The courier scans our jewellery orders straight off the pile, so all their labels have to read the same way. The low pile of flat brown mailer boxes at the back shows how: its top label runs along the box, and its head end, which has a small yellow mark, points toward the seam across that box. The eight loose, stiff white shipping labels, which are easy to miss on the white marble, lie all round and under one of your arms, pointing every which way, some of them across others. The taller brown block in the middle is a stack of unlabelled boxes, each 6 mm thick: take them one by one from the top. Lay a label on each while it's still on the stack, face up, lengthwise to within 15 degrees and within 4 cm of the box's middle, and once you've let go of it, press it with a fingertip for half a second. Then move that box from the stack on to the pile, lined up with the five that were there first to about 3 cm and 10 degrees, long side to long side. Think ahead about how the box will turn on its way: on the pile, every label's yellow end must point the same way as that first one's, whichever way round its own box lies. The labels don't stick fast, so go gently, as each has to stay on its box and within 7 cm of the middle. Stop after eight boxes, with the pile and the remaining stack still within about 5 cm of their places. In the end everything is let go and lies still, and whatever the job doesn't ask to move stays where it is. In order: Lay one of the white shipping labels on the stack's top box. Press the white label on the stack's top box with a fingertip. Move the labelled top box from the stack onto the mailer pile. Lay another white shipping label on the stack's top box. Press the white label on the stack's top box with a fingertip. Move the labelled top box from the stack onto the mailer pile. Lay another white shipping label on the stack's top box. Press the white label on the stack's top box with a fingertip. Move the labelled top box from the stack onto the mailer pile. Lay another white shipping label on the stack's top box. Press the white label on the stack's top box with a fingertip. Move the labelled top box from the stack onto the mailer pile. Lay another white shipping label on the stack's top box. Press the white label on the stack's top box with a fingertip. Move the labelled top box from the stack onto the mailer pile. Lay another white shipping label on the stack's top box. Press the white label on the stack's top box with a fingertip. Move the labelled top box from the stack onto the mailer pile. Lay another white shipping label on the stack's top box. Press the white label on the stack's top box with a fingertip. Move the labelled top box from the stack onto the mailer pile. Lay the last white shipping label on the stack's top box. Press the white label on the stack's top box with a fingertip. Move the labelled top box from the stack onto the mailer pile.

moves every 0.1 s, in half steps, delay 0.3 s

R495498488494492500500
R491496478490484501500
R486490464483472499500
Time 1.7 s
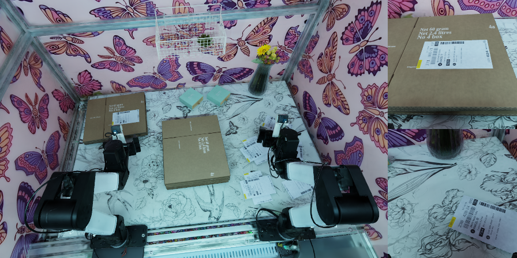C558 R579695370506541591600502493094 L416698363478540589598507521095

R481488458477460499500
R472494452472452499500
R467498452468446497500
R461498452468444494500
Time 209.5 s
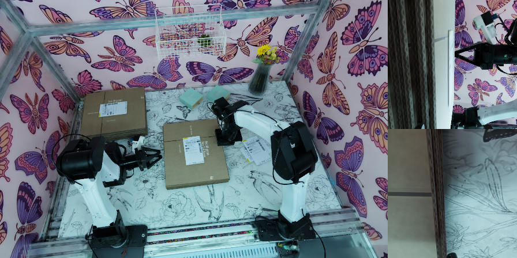C558 R529707355494600498599506512000 L461703343596507529507400502048

L500506500
hold
hold
hold
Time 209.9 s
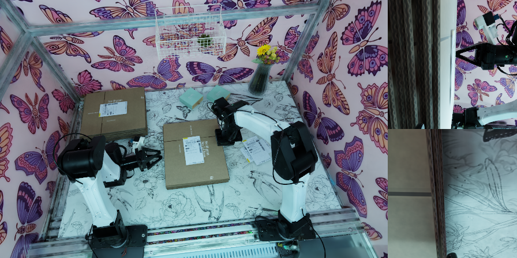C558 R529707355494600498599506512000 L461704343596507529506400504048

hold
hold
R500504500
R500506500
R500504500
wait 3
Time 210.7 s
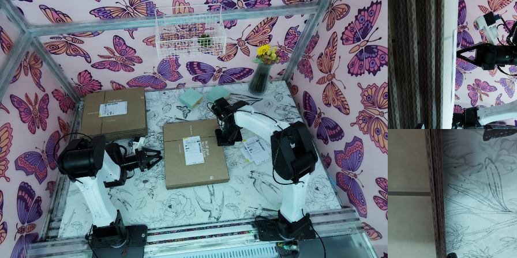C558 R529707354494600498599506512000 L461705343596507528506400504048

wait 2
R499502501500500500540
R500502500500500500540
R500502500500500500540
R500502500500500500539
R499502499500500500531
R499502499500500500512
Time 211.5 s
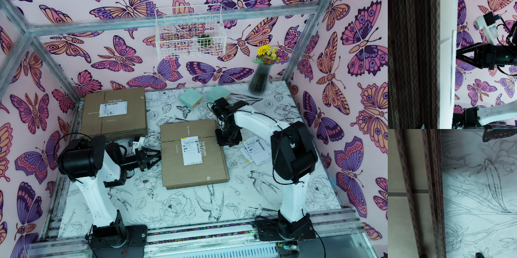C558 R529707355494600499599506512047 L461705343596507529506400504048

hold
hold
hold
hold
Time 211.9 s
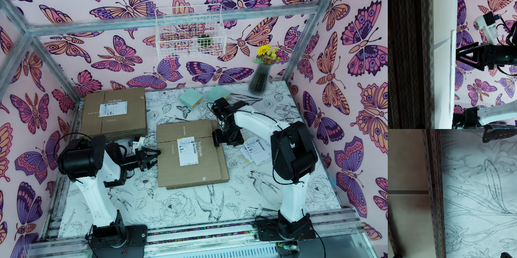C558 R529707355494600499599506512077 L461705343596507529506400504048

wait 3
R506486500 L499500499
R510472502 L496500498500500497500
R528450501500496500500 L494500497500500497460
R547428503500492500500 L493498498499500496460
R546424506503492500500 L494492497502502496472
R558434507506486500500 L494490497502502496493
R569454499504482499500 L496496496497502497495
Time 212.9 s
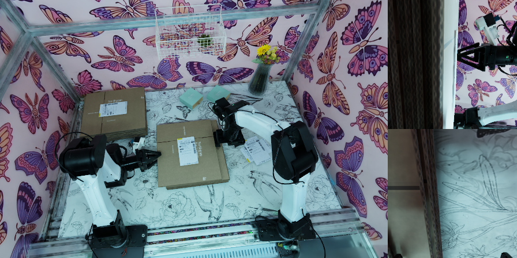C558 R532706354496600496599505512077 L461706343596507529506400504007

R578470496501480499500 L494496497494500497495
R588488492500478497517 L496496496494500497495
R589498494502476496517 L494496497
R579502495502474496509 L496496496
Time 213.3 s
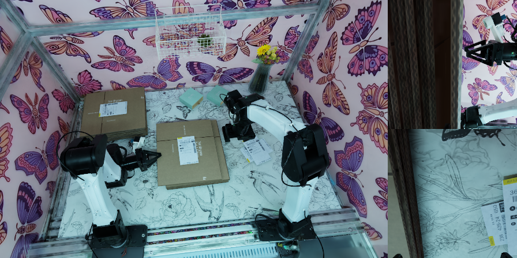C558 R542699356495600499599506516077 L461705343596506528506400502006

R566522501504472496500 L497498497
R555540507507472496500
R546550506507474496500
R542546510509476498500 L499492499
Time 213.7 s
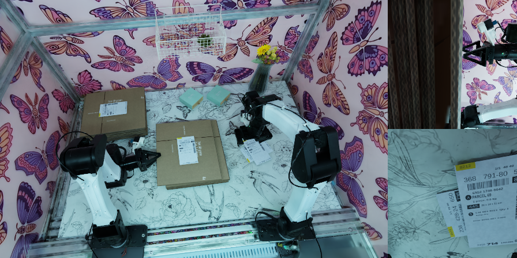C558 R556701354496600496597504524094 L461705343596505528504400504006

R540542520510478499500 L499484499
R528526518510482499500 L500468500
R515514516507488499500 L500456500
R502504511504492499500 L500448503504500499495
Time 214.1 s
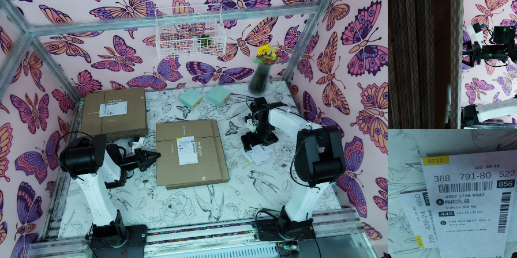C558 R564710353498600497594503534094 L461704342596505528504400505006

R500502508503494500500 L500450503
L500454500
L500450500
L500460500
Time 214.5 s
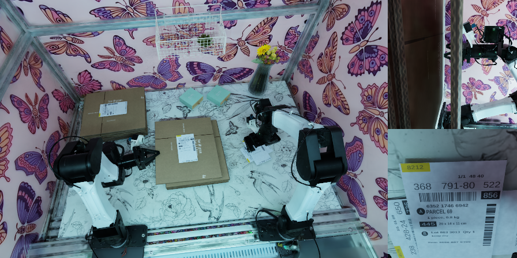C558 R565711355498600499593502536094 L461698342596504528503400505006

L500468500
L500476500
L501474501
L500472503
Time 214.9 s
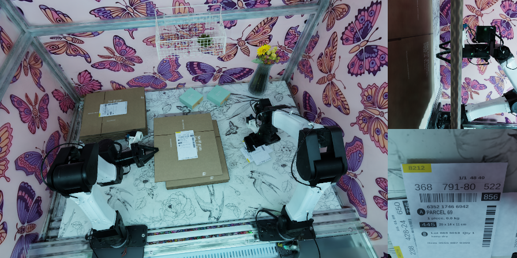C558 R565711355498600499592502538094 L461691342596504528503400504006

L500478503
L500478506
L500474506
L500472506506500500495
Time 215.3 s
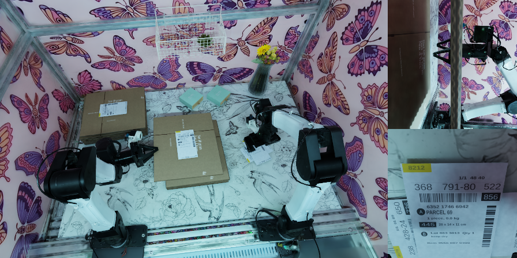C558 R566712355498600499592502538094 L461689342596504528503400506006

L498474507508500500495
L500480508508500500495
L498482507510500502495
L498482507510500502495
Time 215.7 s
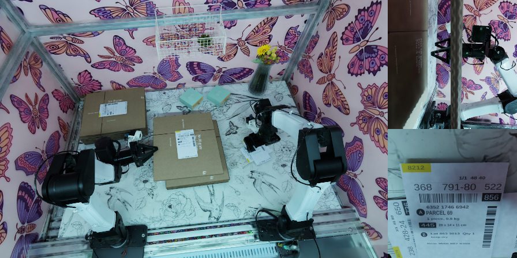C558 R566712355498600499592502538094 L461688342596504528502400508006

L498484507510502502495
L500484506511502500495
L500484506510500502495
L501488504510500502495
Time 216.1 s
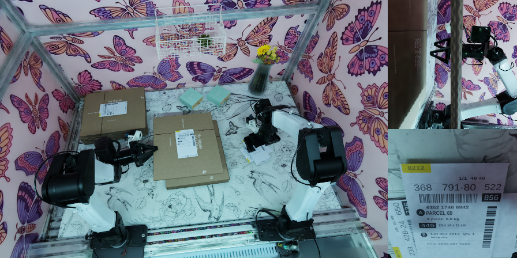C558 R566712355498600499592502538094 L461687342596504528502400508006

L500492503507500502495
L500496503
hold
hold
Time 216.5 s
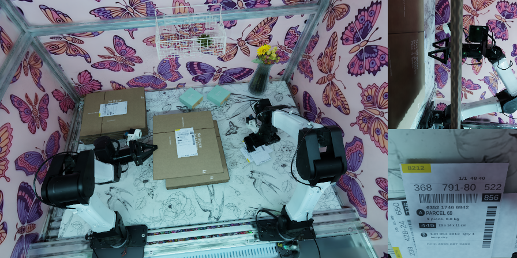C558 R566712355498600499592502538094 L460686342596503528502400505006

hold
R500510503
R501522504
R503528503
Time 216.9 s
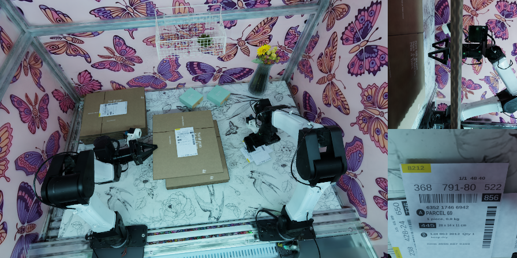C558 R566712355498600499592502538094 L460686342596503528502400504006

R503532500
R500532494
R502536490
R502534487
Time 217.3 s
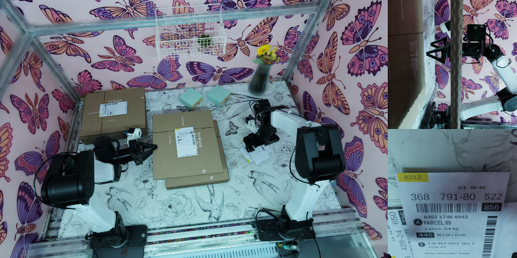C558 R565714357498600500592502538094 L460686342596503528503400503006

R502534487
R502534487
R502530487
R502528487
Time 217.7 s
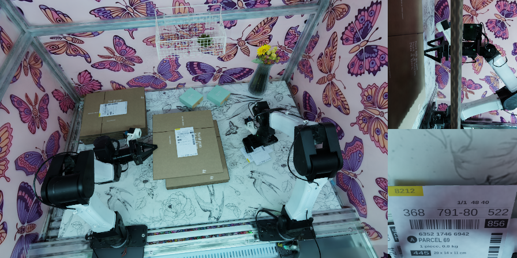C558 R565718357498600500592502538094 L460686342596503528503400503006

R502526487496500498495
R503524486496500498495
R502524487496500498494
R502524485494500500494
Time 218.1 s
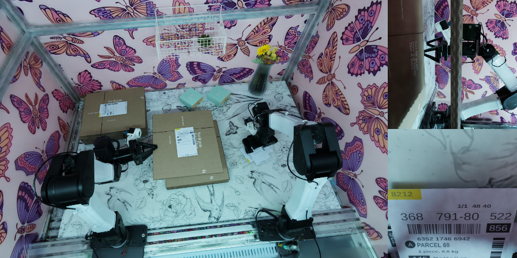C558 R565719357498600500592502538091 L460686342596503528503400503006

R501524486494500500494
R502524485494500500494
R501524483494500500494
R502524485494500500494
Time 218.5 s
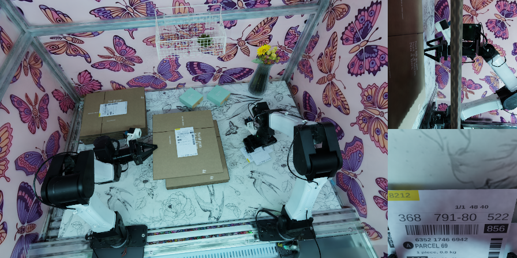C558 R565719357498600501592501538084 L460686342596503528503400503006

R501524483494500500494
R501524483494500500494
R501524483494500500494
R501524483494500500495
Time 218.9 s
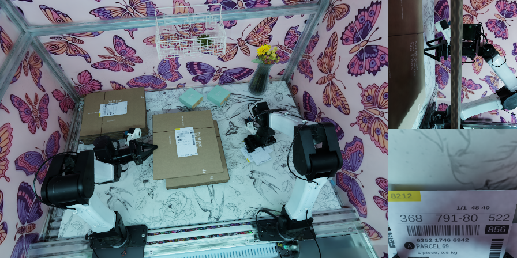C558 R565719357498600501592501538076 L460686342596503528503400503006

R501524483494500500495
R501522483494500500507
R502520485
R502520485
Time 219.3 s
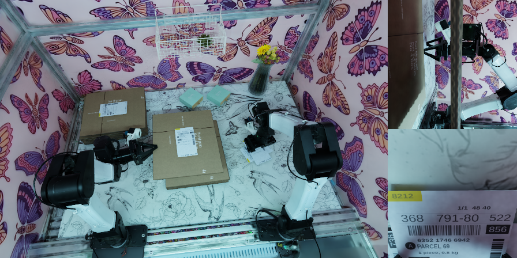C558 R565719357498600501592501538076 L460686342596503528503400503006

R502518485
R501518483
R501516483
R500500500500500500500
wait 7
R500496500 L490500507499490499495
R500492500 L480500513499482499495
R499478499 L461502522497466500495
R500462500 L445508529494454500495
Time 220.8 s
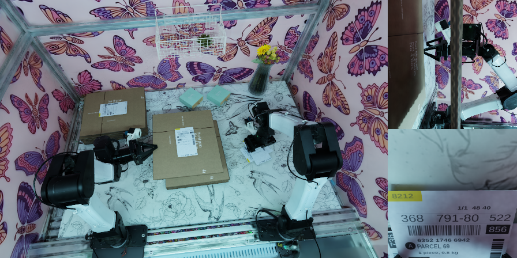C558 R565719357498600501592501538076 L460685343596503529503400502006

R484438501 L441508533494450500495
R467416500500504500500 L442502534496450498495
R463412496 L452498531499456499495
R445414488501508501500 L452498528499458499495
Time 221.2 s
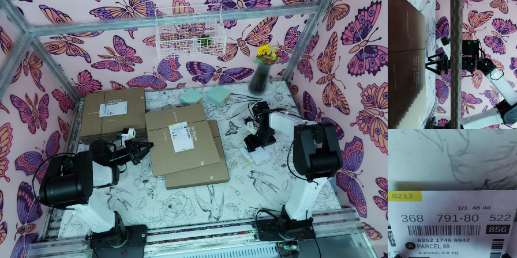C558 R565717358498600500592501538076 L454686346589504545503400504006

R436420480500510500500 L454498526499460499495
R426424478500512500500 L449498528500458500495
R447438484500510500500 L461500520500468500495
R445452485500514500500 L461500520500468500495
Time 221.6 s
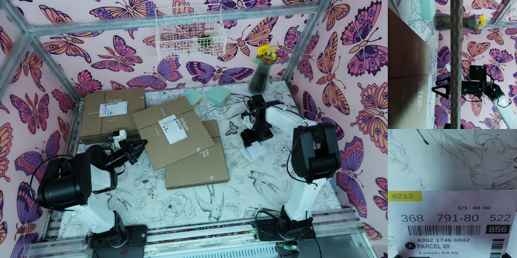C558 R558708359499600500593501537076 L448685351579505562502400505006

R438464483500516500500 L458500519499466499495
R420468484500516500500 L451500521499462499495
R435478486499510499500 L458500517500468500495
R440488485496512498500 L457500518500468500495
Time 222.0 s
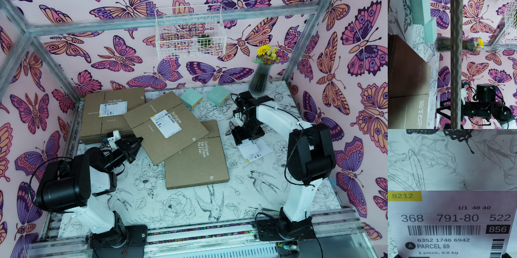C558 R545701358498600501594501533076 L442685354568505573502400505006

R440494485496514498500 L455500519500466500495
R426494487496516498500 L451498521500460500495
R437490487499512499500 L460498515501468499495
R437490487499512499500 L460496515501468499495
